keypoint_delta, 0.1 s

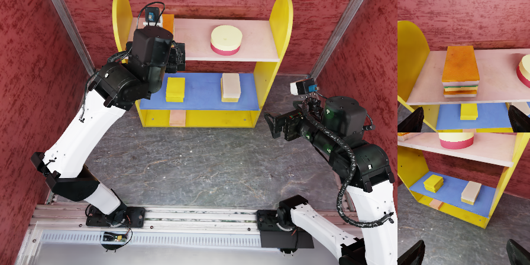R 238 522 397, -37 42 83, 91 0 40, 90. L -95 430 535, 1 30 95, 100 2 -1, 91. Camera 923, 2 85 53, 100 -2 0

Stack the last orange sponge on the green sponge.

R500500500496500498504500502 L494495490500499503491501499
